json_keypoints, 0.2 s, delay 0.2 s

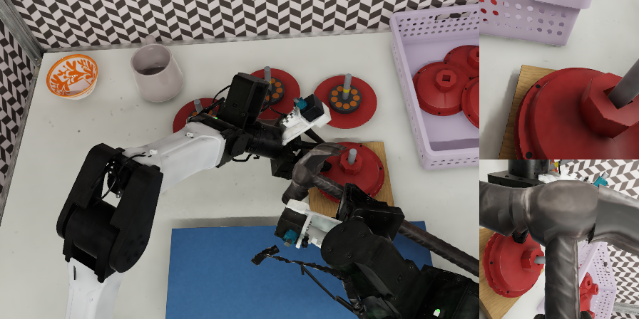R 270 -85 210, 88 14 -46, 48 -25 84, 19. L 415 -56 64, -1 -89 -46, -97 -11 23, 51. Camera -3 -6 847, 46 11 -88, 6 -99 -10
{"right": {"points": [164.8, -102.1, 264.9, 260.6, -79.8, 193.4, 279.4, -89.7, 226.1]}, "left": {"points": [416.6, 50.0, 119.2, 381.2, -60.2, 71.8, 449.6, -52.6, 55.8]}}

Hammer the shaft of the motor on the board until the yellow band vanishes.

{"right": {"points": [167.2, -84.3, 267.9, 238.5, -45.4, 179.1, 253.6, -49.8, 191.4]}, "left": {"points": [414.4, 50.7, 110.1, 379.8, -57.6, 57.8, 447.9, -48.0, 40.8]}}
